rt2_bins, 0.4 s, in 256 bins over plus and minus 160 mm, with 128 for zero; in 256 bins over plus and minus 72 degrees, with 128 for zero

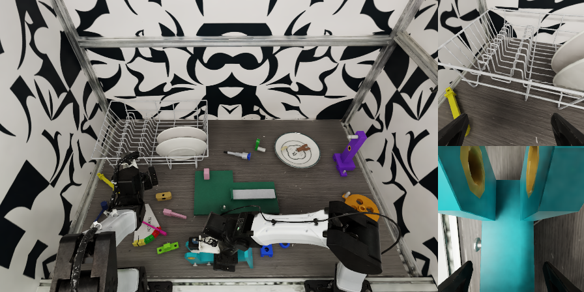R 109 62 33, -1 29 -96, 100 -2 -1, 78. L 374 359 124, 88 24 -41, 27 -96 1, 90. Camera -125 73 887, 63 -2 -78, -1 -100 1

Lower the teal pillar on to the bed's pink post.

0 128 128 127 128 128 128 150 128 128 128 128 128 128 0
